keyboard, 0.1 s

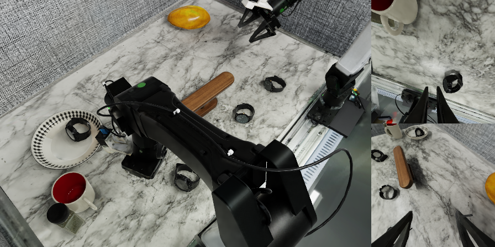R 199 540 730, -72 65 -24, -31 1 95, 77. L -90 565 251, -12 99 -7, 38 11 92, 13. Camera 693, 0 83 56, 100 0 0

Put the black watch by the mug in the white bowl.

R> x1 L> d14 f4 w3 j1 z15
